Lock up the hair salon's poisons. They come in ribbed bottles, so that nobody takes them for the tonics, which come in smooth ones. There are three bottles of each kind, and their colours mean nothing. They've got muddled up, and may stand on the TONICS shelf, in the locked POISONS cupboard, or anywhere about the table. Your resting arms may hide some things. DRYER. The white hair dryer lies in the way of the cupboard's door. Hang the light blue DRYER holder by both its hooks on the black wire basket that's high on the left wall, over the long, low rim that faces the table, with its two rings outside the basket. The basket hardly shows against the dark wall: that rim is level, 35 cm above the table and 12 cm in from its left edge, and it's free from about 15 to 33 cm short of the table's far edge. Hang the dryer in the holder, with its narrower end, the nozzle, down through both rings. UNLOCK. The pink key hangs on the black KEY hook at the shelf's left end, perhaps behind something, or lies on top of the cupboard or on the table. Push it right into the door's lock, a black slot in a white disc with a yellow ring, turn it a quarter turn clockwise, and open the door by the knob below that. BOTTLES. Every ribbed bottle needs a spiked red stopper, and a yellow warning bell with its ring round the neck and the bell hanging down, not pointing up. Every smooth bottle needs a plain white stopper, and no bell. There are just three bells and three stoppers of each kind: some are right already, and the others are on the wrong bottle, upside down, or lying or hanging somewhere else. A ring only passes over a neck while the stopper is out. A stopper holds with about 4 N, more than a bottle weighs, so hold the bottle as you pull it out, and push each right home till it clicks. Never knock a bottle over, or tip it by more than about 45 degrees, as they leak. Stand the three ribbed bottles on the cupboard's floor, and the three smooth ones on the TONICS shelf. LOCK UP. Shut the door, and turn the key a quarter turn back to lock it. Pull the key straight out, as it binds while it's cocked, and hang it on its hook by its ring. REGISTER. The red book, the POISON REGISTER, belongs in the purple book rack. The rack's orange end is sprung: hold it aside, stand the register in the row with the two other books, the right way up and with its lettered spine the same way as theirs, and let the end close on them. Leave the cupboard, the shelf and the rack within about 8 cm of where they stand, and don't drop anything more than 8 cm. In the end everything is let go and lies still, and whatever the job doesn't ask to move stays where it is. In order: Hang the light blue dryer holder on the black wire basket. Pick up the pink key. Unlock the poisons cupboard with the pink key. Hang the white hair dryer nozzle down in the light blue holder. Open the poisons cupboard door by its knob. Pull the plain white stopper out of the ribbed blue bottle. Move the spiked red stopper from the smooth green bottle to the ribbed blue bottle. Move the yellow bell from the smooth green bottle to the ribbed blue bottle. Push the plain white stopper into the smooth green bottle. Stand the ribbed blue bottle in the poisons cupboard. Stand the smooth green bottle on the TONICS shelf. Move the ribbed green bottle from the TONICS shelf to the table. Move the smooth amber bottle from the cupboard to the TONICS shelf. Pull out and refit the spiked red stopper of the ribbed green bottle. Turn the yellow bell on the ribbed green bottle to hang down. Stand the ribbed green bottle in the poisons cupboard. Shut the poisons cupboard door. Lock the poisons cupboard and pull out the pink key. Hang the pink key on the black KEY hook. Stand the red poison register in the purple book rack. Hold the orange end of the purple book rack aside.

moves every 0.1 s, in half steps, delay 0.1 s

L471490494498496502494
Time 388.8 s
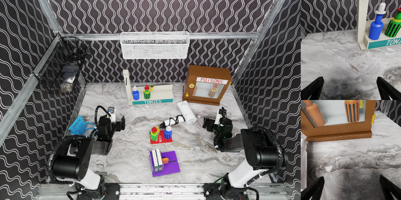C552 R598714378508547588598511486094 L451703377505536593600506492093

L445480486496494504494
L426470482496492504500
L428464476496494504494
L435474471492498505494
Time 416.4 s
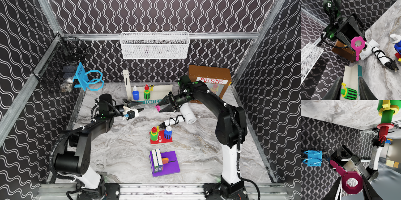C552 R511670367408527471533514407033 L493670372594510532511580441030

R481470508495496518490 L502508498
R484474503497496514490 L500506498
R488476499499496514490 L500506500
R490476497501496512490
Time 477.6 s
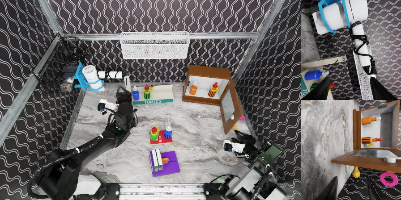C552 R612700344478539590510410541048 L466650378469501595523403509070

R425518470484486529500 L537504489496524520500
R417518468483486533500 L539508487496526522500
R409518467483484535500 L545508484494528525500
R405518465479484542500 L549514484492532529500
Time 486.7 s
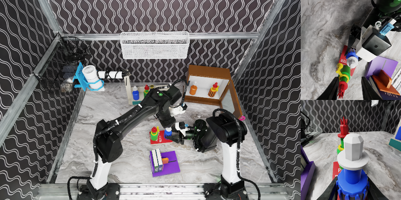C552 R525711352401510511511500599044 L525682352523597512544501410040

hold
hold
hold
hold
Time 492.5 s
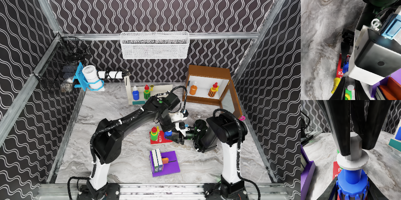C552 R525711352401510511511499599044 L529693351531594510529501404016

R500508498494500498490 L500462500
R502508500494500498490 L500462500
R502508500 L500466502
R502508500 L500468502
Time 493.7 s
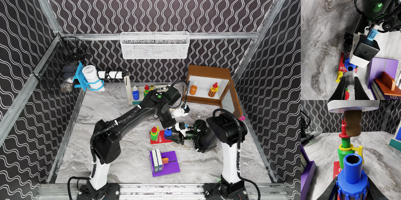C552 R524711352401510511511499599044 L528683351532594510529501404016

R502508500 L502494504
R502508500494500498490 L504494504
R502508500 L504496504
R500508500 L502502504
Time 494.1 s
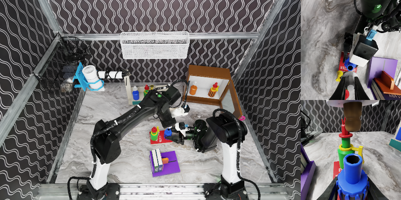C552 R524711352401510511511499599044 L529682351532594511529501404016

R500508500494500498490 L500506500
R502508500 L500504500
R502508500
R502508500
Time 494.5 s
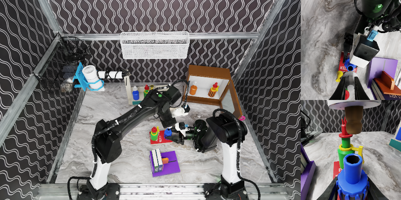C552 R524711352401510511511499599044 L529683351531595510529500404016

R500508500
R500508500 L496490528504498494490
R502508500 L492480555507498485490
R502504500498500498524 L489482563514496473490
R500498498500500500524 L490490557519496460490
R502494502502500502516 L492500545522498454490
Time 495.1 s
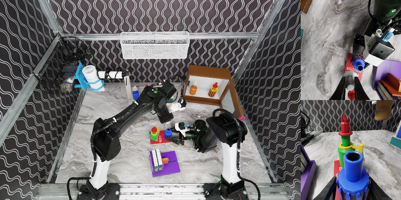C552 R525714350401514510511506599066 L524685360536592513533501406016

R501474512512502505500 L494486545528498446490
R513466515517502507500 L493476561535498437490
R525462512517500507500 L487482569537496435490
R521462512519500507500 L500474554532500449490
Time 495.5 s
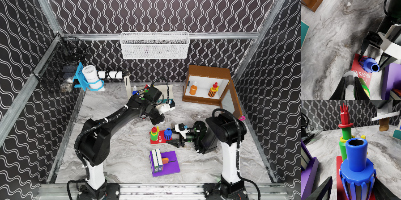C552 R527716350402515511513509599066 L517692365552582521539499408016

R521454510521496508500 L502478554532500453490
R519448509523494508500 L498480554534500451490
R519446507523494508500 L493486541531500455490
R523444508525494508500 L480494546529496456490
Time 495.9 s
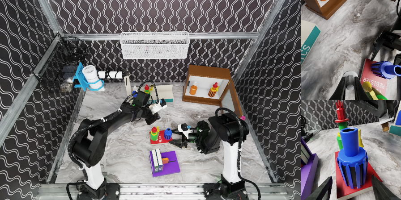C552 R532716350402516513515510598066 L512699372565570531543500410016

R522444504525492508500 L482492552532494453490
R520446504525492508500 L490492545531496455490
R540440501523492508500 L489506541529494458490
R558434495523490508500 L491518539529494456490
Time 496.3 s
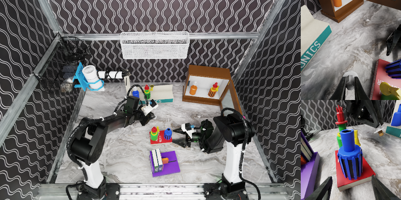C552 R536715350402516514515510598066 L507703378572556540548501412016

R560432495523490508500 L492516531527494460490
R534442493523488508500 L496516526525494462490
R509460489519486507500 L504500524529494464490
R495468490517488507500 L508494519529494466490
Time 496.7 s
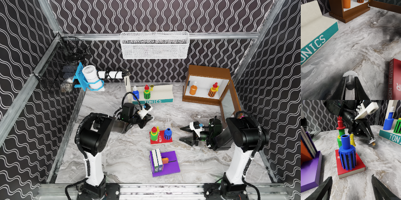C552 R544711350402515515516509598066 L504714382577542548553498415016

R496464498519490507500 L505488512524496472490
R496462502521492506500 L505484510520498478490
R496460504521492506500 L504480506519500484490
R496462506521492506500 L504488502515500487490
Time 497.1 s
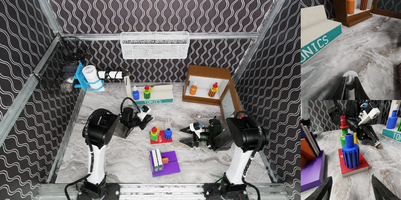C552 R544711349402514513514509599066 L505716384579534552555499417015

R499468508518494505500 L502496496509502491490
R499480508512498503500 L502500494507502493490
R500492506506500500500 L501502492506502494490
R500498504 L501506492506502494490
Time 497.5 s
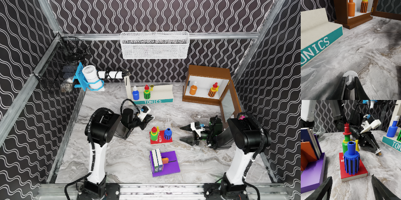C552 R544706350401511511511500599066 L505718385579531552555500417015

L499504492506502494490
R500504502 L499502492504502496490
R500506500 L499502492
R500504502 L499502490
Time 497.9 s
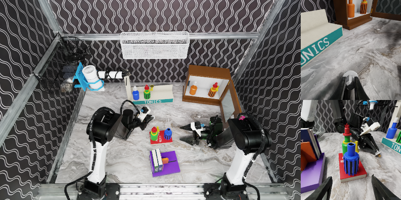C552 R544706350401511511511500599066 L505718385580529553555501416015

R500504502 L499502490
L499502490
L499502492
L499502492
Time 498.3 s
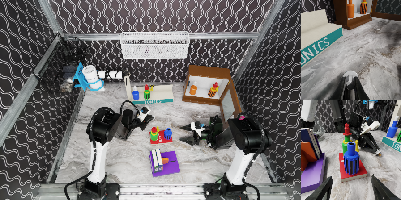C552 R544706350401511511511501599066 L505718384580529553555501416015

L500500494
L500500496
hold
hold
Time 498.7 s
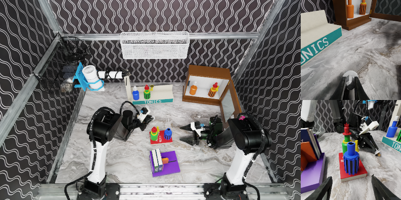C552 R544706350401511511511501599066 L505718384580528552555500416015

hold
hold
R484478495499504490495 L500500500500498500514
R465454493496508480495
R455438490496510474500
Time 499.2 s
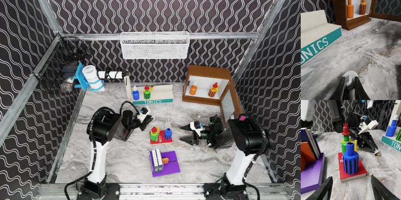C552 R541703349402515513513499599062 L505719383580528552555500416028

R449446494489514469495 L500498502502500500495
R448468498479518464500 L500496504502500500495
R454490500475520464500 L500496504
R454494502473522458500 L500496504502500500511
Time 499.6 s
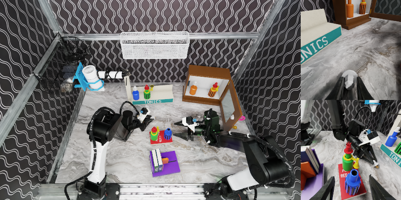C552 R530689348406529517515494599058 L505719383580529552555500416026

R452492506472524454500 L500496504502500500511
R464498507475520462500 L500496504502500500506
R468498507477520460493 L490486495502500500506
R470504504474522454493 L477474488502500500506
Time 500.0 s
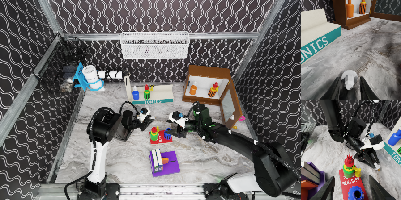C552 R522685349412544519520497598054 L505719383580529552555500416037

R462496505474520448493 L460456475502500500513
R458500503476518446500 L449434466504502500510
R476522504471520442500 L459428461507518493509
R488536499471520438500 L473444458509532487500
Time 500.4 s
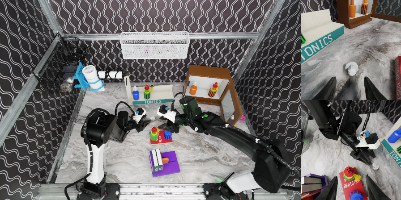C552 R511678350427565520525498597048 L496711380581527553555500416052

R500538496471520440495 L485470433507544485506
R503534492473518442495 L490480404505548486500
R513532491478514454500 L501482414505542488500
R517534491481512457500 L505472413511540487500
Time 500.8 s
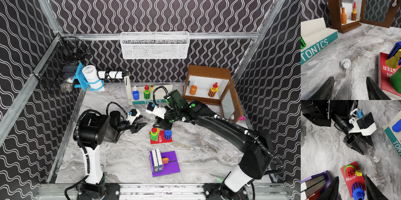C552 R508678351445582518530499595043 L493711370590522537540494408057

R521534488481512461500 L508462421515536487500
R513528491483510463500 L504464419515534489500
R509524491485508469500 L503466434515528491500
R511524491488508473495 L506468445515526491508
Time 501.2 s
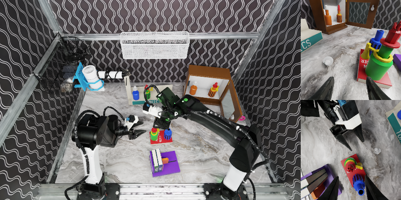C552 R509679350457589515533500595043 L493710360595517526528493404057

R513524491488506475495 L506472453513524493508
R511524493488506477500 L507476459511522493500
R508522495490506481500 L505478463511518493500
R507522493491506483500 L505482465510516495500
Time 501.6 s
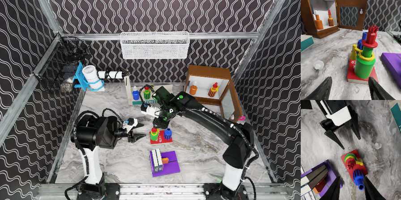C552 R510680350467593513534499594039 L494708355597513518518496402064

R506520494491504483500 L503482468510516495500
R504518496493504485500 L504484470508514495500
R504518496493504485500 L503484468506514496500
R506520494493504487500 L504486474506512496500
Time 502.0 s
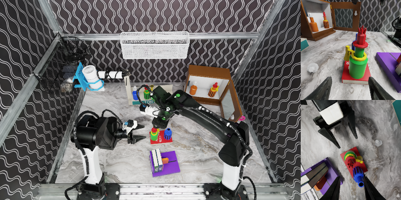C552 R510681350471595512535499594039 L494708352598512514514496401064

R504518496493504491500 L504484480508510497500
R502518496493504493500 L503484486508508497500
R500518498496504494500 L503486488506506498500
R498516498496502494500 L503486488504506498500
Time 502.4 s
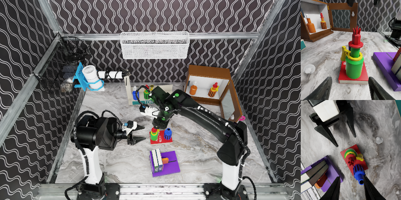C552 R511681349474596511535499593039 L495707351599511512512497401064

R498514498496502496500 L503488488504506498500
R498508500 L501488490
L502492494
L500496498
